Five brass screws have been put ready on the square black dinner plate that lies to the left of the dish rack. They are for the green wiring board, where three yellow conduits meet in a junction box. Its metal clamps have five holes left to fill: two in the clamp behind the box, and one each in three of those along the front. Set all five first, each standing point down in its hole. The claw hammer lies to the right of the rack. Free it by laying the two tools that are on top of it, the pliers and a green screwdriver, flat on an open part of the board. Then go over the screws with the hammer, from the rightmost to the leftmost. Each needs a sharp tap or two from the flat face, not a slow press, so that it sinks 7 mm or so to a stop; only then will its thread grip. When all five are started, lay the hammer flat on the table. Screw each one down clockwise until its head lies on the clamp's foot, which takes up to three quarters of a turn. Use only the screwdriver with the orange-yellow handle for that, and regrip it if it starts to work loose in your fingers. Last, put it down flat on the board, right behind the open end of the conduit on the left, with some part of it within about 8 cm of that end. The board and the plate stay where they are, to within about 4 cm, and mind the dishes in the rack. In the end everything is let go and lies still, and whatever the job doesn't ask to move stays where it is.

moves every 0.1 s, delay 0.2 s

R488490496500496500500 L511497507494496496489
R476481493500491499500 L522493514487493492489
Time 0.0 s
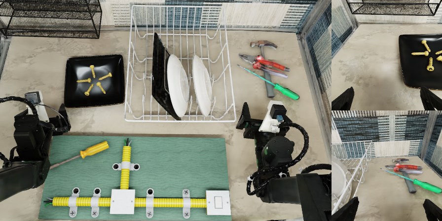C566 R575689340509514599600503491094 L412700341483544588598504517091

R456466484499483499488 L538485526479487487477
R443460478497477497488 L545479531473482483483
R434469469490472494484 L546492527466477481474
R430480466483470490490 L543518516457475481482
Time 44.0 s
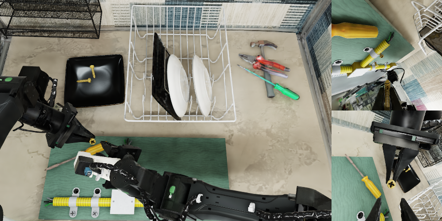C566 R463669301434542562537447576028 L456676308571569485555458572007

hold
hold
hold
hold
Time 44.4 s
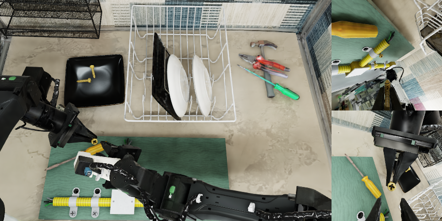C566 R463669301434542562537447576028 L457677308572568484555459573007

hold
R497502503
R494504507
R491505510
R490504513501499501500
R490501512
R491499513
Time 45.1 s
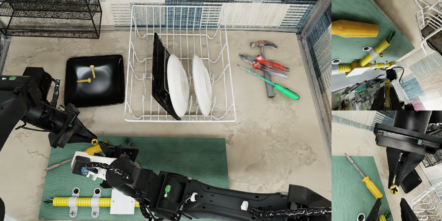C566 R461672302434544562536446576028 L457677308572568484555460574007

R492498512
R491498511
R494497509
R497497507
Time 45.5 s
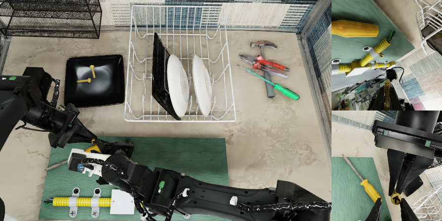C566 R458674305434543562536446576028 L457677308572568484555460574007

R499496505
R499496505
R500496505
R500496505
R500496504
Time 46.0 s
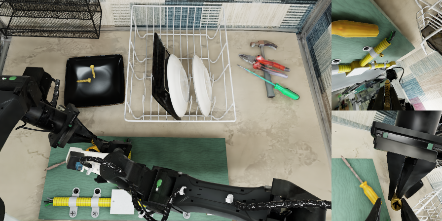C566 R457674305434543561536446576028 L457677308572568484555460574007

R499497502
R499498500
hold
hold
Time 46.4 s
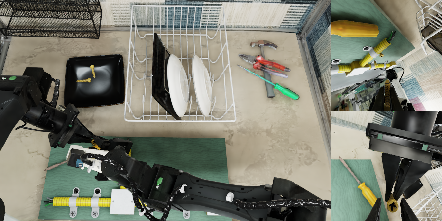C566 R457673306433542561537446576028 L457677308572568484555460574007

R500500500500500500472
R501500500500501500472
R501501500500501499487
R500501500500500499487
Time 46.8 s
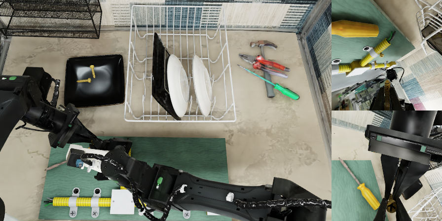C566 R457672306433541562537446576014 L457677308572568484555460573007

R500501500500500499487
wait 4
L500500500500500500516
L500500500500500500516
L500500500500500500513
R501502499
R501502499
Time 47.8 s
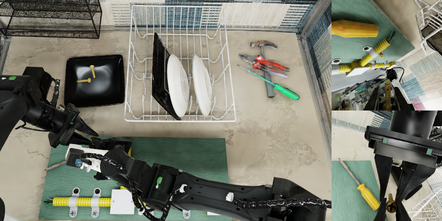C566 R457672306433541562537446576014 L457677308572568484555460573021

R501502499
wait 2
L490501508
L481503516
R509504498493500497490 L476508522508510501500
R516506497487500494490 L473513521515520503500
R525511493477500490490 L474517520522531505500
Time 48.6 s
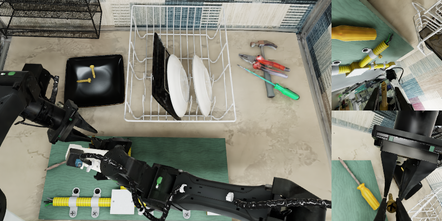C566 R458674306434545561535447577014 L453678314571568484557457571021

R531508490469500489490 L474519520527537506500
R526510485464500488490 L472521521529540507500
R521517479460500486490 L470523522530542508500
R514529473458499484490 L470524525530542508500
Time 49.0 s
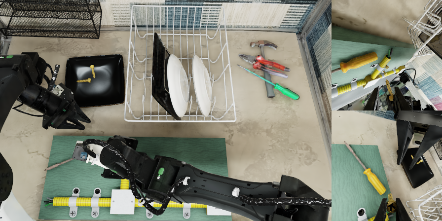C566 R464678306441564550530460587014 L447682322564575481574447542021

R511545470456498480490 L470524529530543508500
R513556472464499482490 L472524532530543508500
R514555475474499487490 L474523535531543508500
R514536479484500492490 L476522538532543508500
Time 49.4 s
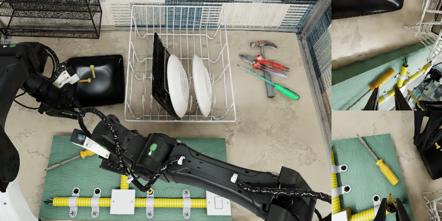C566 R465687302453585522526489596014 L440690333550585482584448488021

R509519485490500497490 L478521541533543508500
R506511490493501498490 L480521545533543508500
R506510492494501498490 L482521548533543509500
R506509493495501498490 L484520551534543509500
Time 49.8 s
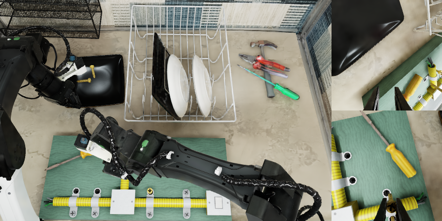C566 R466691300455588516526495596014 L435695344540591490573462443021

R506509493495500498490 L484520553534543509500
R506508494496500498490 L485519556534543509500
R505506496497500498490 L486518558535544509500
R503503498 L487516553532540508500
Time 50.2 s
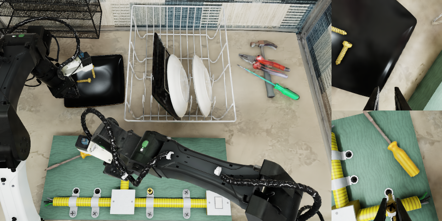C566 R467692298456589514526498597014 L432701356534594502550483415021

R502501500 L488513548530536508500
L490507534522525506500
L491502523515515505500
L491499515510508503500
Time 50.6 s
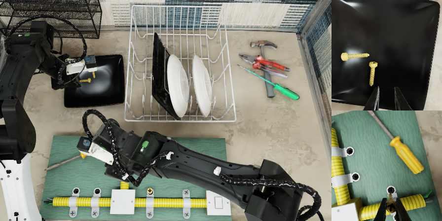C566 R468693298457589513526499597014 L432706368533593514517508402021

L491499512507504502500
L491499510505502502500
L492500509505501502500
L493500508504501502500
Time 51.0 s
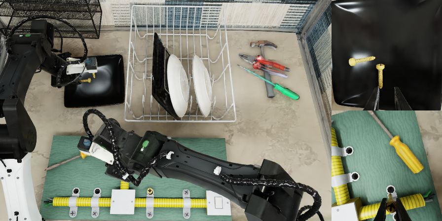C566 R468693298457589513526499596014 L431706370533593517510514401021

L495502504
L498502501
L499502500
L500502499
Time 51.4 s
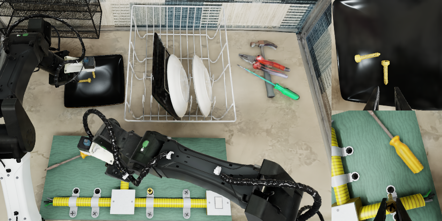C566 R468693298457589513526499596014 L429706372532593519509517402021

L500502498
L501502498
L501502498
L501502498
L501502498
L501502498
L500502498
R500497502503500507490 L501502498
R501495503505500514490 L501502498
R502496502504500513490 L501501499
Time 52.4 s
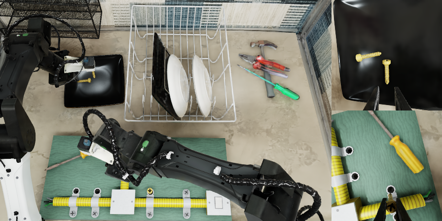C566 R468694298457589513526499596014 L429706372531593519509517402021

R498488503504500512490 L500500499
R495489503503499508490
R495489501502499506490
R497489500502499505490
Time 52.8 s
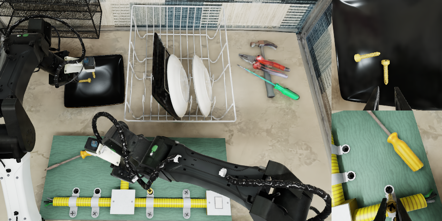C566 R469696298451586515527499596014 L429706372531593519509517402021

R498489499501499505490
R498490499501499504490
R498490499501499504490
R499490499501499504490
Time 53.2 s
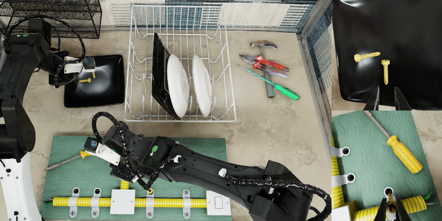C566 R468696298450585515527499596014 L429706372531593519509517402021

R499491500501499503490
R499493500
R499496501
hold
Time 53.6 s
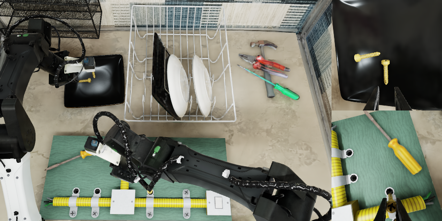C566 R468694298447584515527499596014 L429706372531593519509517402021

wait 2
R500503500 L501509503
R500506500500500499490 L502518505
R500510500499500498490 L503522506
R501513500499500497490 L504523506
R501517499498500496490 L505518506
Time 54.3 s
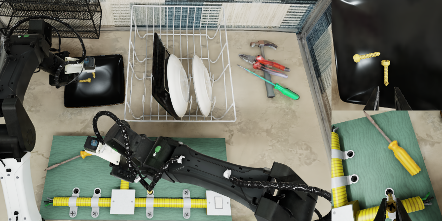C566 R468693298447583515526499597014 L429709372531593519509517402021

R501520499498500495490 L505513506
R501524499497500495490 L504508505
R502527499497500494490 L504505504
R502529499497500493490 L504504502
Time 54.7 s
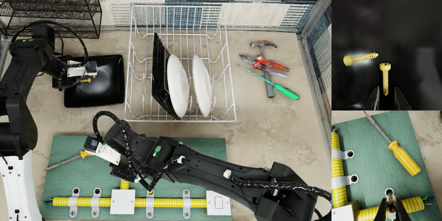C566 R468694298447584515526499597014 L429714373531593519510516402021

R502529499497501493490 L504503501
R502525499497501494490 L504503501
R502520499498501495490 L504503501
R503519499498501495490 L503503500
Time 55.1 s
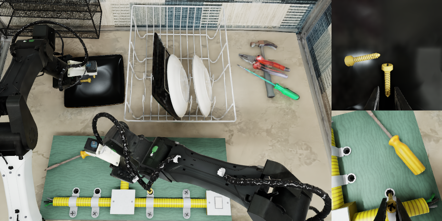C566 R468697298449585514526500597014 L429714374531593519510517402021

R503518499498501495490 L502502501
R503518499498501495490
R503518499498501495490
R504517499498501495490
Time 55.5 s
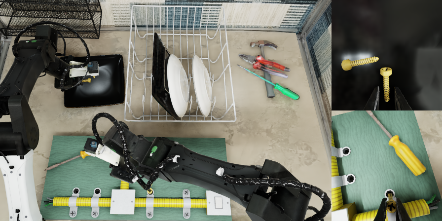C566 R468698298449585514526500597014 L430715374532593518510516402021

R505514499498501496490
R505507499499501497490
R505504498
R505503498
